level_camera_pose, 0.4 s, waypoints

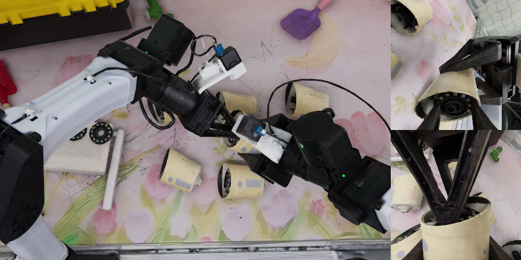R 52 745 239, -64 59 49, 48 -19 85, 62. L 13 717 253, 77 55 -32, 27 -74 -62, 39. Camera 861, -6 94 33, 100 7 0
R513686310436559549548481585062 L503679313577555468527426438039

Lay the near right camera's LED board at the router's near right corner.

R513686310436558550549481585021 L503679314577555468527426439000
